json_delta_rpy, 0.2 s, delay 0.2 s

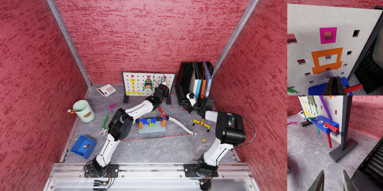R 446 -261 114, 63 70 -32, 74 -67 -1, 30. L 518 -107 219, 90 -35 -26, -34 -94 9, 9. Camera -111 64 879, 63 -2 -77, -1 -100 2

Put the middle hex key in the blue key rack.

{"right": {"position": {"x": 0.4, "y": -0.2, "z": 0.3}, "rotation": {"roll": -0.1, "pitch": 0.0, "yaw": -0.1}, "grip": 0.31}, "left": {"grip": 0.00}}
